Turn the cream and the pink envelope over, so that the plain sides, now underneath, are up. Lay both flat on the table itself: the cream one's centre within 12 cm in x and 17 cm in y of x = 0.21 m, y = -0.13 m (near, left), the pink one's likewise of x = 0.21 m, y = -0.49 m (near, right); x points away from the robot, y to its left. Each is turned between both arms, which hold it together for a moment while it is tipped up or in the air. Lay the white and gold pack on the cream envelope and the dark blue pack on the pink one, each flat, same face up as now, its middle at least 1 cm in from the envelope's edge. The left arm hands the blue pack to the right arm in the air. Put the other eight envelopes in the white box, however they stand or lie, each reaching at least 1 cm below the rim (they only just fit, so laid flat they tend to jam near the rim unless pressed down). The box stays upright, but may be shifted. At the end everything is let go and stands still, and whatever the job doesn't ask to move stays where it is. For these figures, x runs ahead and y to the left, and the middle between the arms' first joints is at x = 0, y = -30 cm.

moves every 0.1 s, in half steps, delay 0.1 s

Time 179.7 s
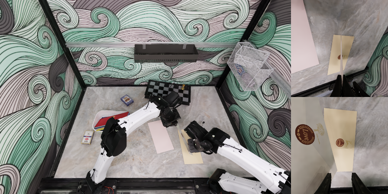C549 R568692328508594533599488511036 L545684357547588504585454524001

R452444489537494483500 L443466504509494517499
R457448495534496488500 L462476502507498510499
R462448496535498490500 L473478505507498507499
R466448498532498490500 L479476507509500503499
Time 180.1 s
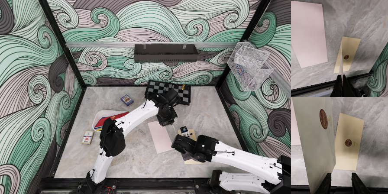C549 R558688323512589545595477521036 L539681356539592505588461526001

R459448494532494490500 L483476509510500501499
R473456502527500495500 L486476509508500500499
R483458503524500498500 L492480506507500498499
R485458504521500498500 L496490501
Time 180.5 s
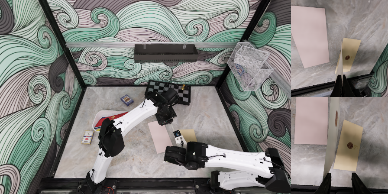C549 R551685320515582555591467525036 L536678357538592509588461525001

R479458502521498498500
R479462502518498498500 L501506499
R485464504517500500500 L501506499
R486464506517500500500 L501506499
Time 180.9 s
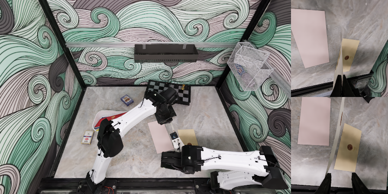C549 R548684319516579559589462527036 L536677357539592509588460525001

R486464506518498501500 L501506499
R485466504516498501500 L501506499
R487466504516498501500 L503506500
R490468507513500504500 L503502500
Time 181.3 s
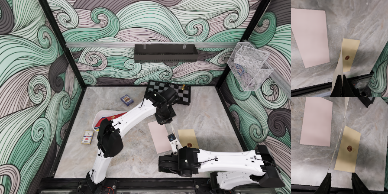C549 R546682318516577562587459528036 L536678357538592509589461525001

R494470509513502504500
R499472510511504505500
R499472510511504505500
R497474509510502507500
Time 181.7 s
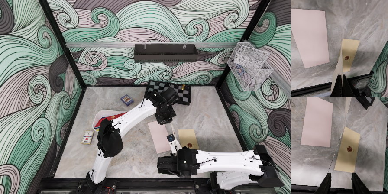C549 R546682318516576563587459528036 L536678357539592509588460525001

R497474509509502506500
R497478509509502506500
R500484506506502503500
R503490503
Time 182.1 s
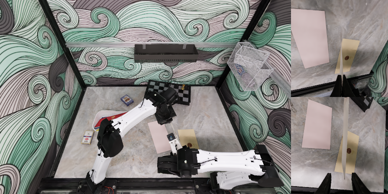C549 R545679319515574566588459526036 L536678357539592509588460525001

R503494500
hold
hold
hold
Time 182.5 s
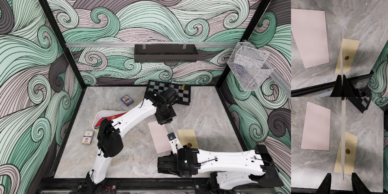C549 R545679319516573566588459525036 L536678357539592509588460525001

R503508520493502502500
R508516538487504502500
R506530545489504503500
R503546540489498503500
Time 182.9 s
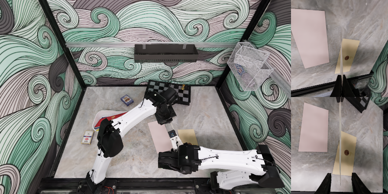C549 R547678325518574565589460521036 L536678357539592509588460525001

R495546517489494500500
R489534506490492502500
R486522500492494503464
R490520499492496503464
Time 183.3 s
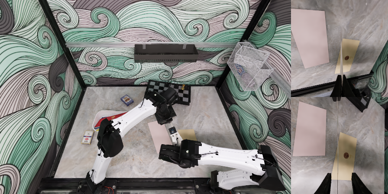C549 R548682327517575564588460523025 L536678357539592509588460525001

R494520497492498503486
R497520497492498500500
R499518496493500502500
R500516494492500500500
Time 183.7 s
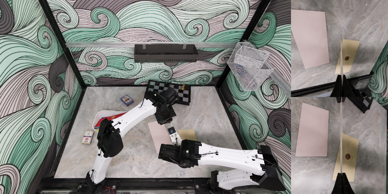C549 R546682327515575564589461525001 L536678358538592510588461525001

R503514494493500499499
R504512493493502499499
R506510491494502497499 L503500497499500501529
R507508493 L503500497497500500529
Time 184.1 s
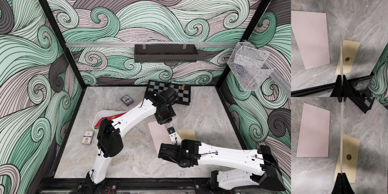C549 R546683327514576563589462526001 L536678358538592510589461525005

R506504497 L503498500500500500519
R499492504 L503498503
R496490507507500501499 L501500504
R496488507507500501499 L501500504
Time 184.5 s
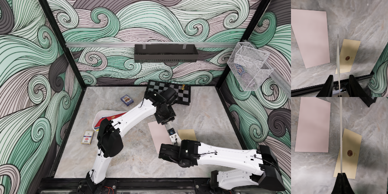C549 R547686326516579559588462527001 L536678357538592510589461525028

R496488507507500501499 L489474500
R496488507507500501499 L476448499
R496488507507500501499 L474448495
R494480492502500516499 L460446492
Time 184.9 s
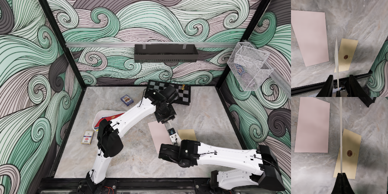C549 R547685326516578560589462526001 L535673357539591511588459525028

R491472475495502528499 L442448491496500504500
R493474473493500530499 L443454495
R484476459488500538499 L439442494
R477484452484500540499 L433432488
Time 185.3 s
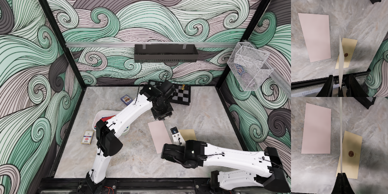C549 R547680324507579561593473525001 L529667358537592509588462527029

R475492454484500534499 L445432485
R465498455481502540499 L457450481515508493500
R454502453478502546499 L470472474527514487500
R440510453477502553499 L480482475538518481500
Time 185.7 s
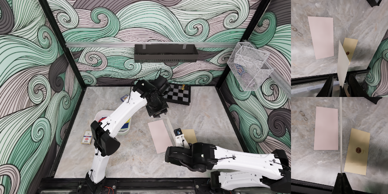C549 R544679319496582557596487525001 L523662356537592510589461526029

R431518456475500557499 L497472492551518471500
R427530463474500558499 L513468504556518465505
R422530466475500560499 L517472508559518465505
R415526467477498564499 L519470510560518467505
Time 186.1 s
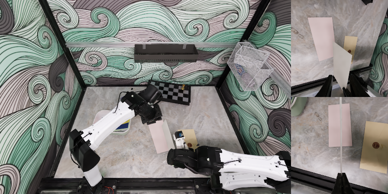C549 R538682315479583551597511523001 L518663350547586519586451513032

R409522470477498567499 L517468511560518467500
R406520473478498568499 L517464508562518465500
R405518474477496570499 L516462507562518465500
R405514477478496571499 L514460505562518465500
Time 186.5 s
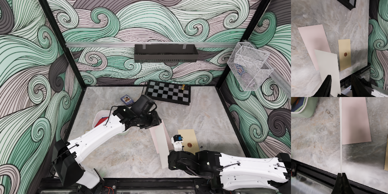C549 R530688312460580545592536518001 L518665349559574532579440494035

R404508479480496572499 L516456504562518465500
R404504482481496574499 L516454507581540492500
R404498484481496577499 L516452510602562521500
R404500487481496577499 L516452510621578542500
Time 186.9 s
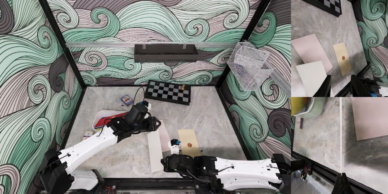C549 R520697310439569539578562511001 L518664348569559541572442462035

R405496489483496578499 L510464507629586556500
R407488490484496579499 L506474503631588563500
R405478491484494582499 L503478500632590567500
R416478491490494565499 L501480499634590569500
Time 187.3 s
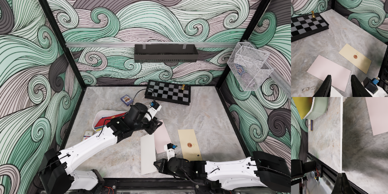C549 R510705310425555536560580503001 L519662349571556543553497415035

R426480490495492551499 L500480500635590570500
R446502487499490535499 L500480500635590570500
R463526486500490528499 L500482500635590570500
R476522485501488504520 L500482500634590572500
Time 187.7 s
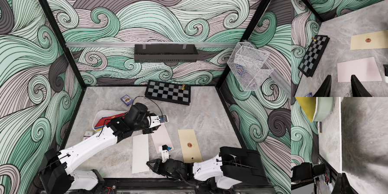C549 R501708311417542537545589500001 L519662349571556543502559419035

R493516482500488480520 L500482500634590572500
R501500482501488465532 L500482500600566550500
R500488483504488459518 L501482499565542527500
R525516486505490449509 L501482499537522511500
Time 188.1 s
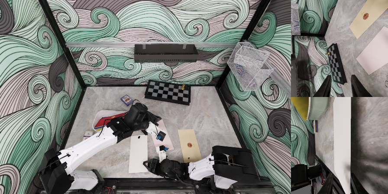C549 R499708311422551536554584500038 L519662349570556543458582461035

R555550487503490439500 L501482499523512503500
R581536492496496446493 L500482497516506498500
R586498497490500462493 L500482497513504496500
R578462503486504478500 L500484497508502494500
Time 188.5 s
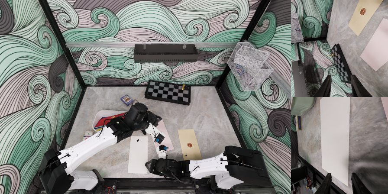C549 R508713310438570535575567499031 L520661349571555544454584470035

R577460513481506485492 L501490499504500496500
R581480514476504482492 L503494500
R586496512471504481495
R585500510471500483492
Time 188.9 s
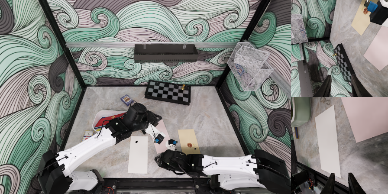C549 R521706317446576536578561486023 L520659349573552545455585473035

R579496507473498488492 L497504500
R575496506474496489500 L497504500
R571498505474494489493 L514526491497502500500
R568500508474494492493 L531544483499506499500
